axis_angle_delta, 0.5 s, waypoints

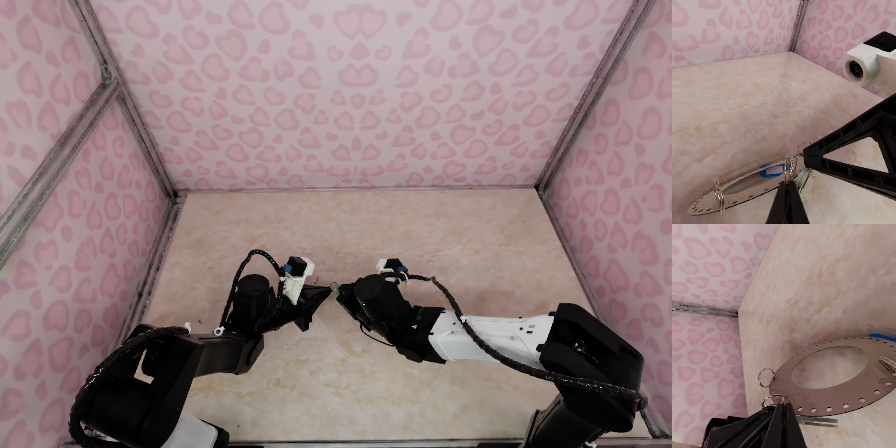R 312 46 140, 72 49 -49, -20 -53 -82, 1. L 312 88 129, 53 -80 -26, -76 -59 26, 2. Camera -123 56 879, 64 1 -77, -1 -100 -1

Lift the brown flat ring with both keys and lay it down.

right position: -2.9 2.1 -1.8; rotation: -0.77 0.10 0.63 8.4; gripper: 0.0
left position: -3.3 1.9 -2.5; rotation: 0.16 0.97 -0.16 8.7; gripper: 0.0
